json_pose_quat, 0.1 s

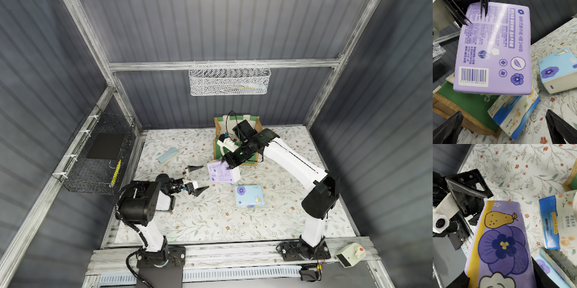R 314 19 232, 1 61 -80, 63 -62 -46, 47. L 298 120 156, 29 -96 2, -74 -24 -63, 90. Camera -101 66 903, 62 -1 -78, -4 -100 -1
{"right": {"position": [0.314, 0.019, 0.232], "rotation": [0.299, -0.893, -0.316, -0.113], "gripper": 0.047}, "left": {"position": [0.298, 0.120, 0.156], "rotation": [0.208, 0.392, -0.581, 0.682], "gripper": 0.090}}

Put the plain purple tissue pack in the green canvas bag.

{"right": {"position": [0.317, -0.007, 0.257], "rotation": [0.239, -0.920, -0.269, -0.155], "gripper": 0.034}, "left": {"position": [0.296, 0.122, 0.158], "rotation": [0.204, 0.380, -0.586, 0.686]}}
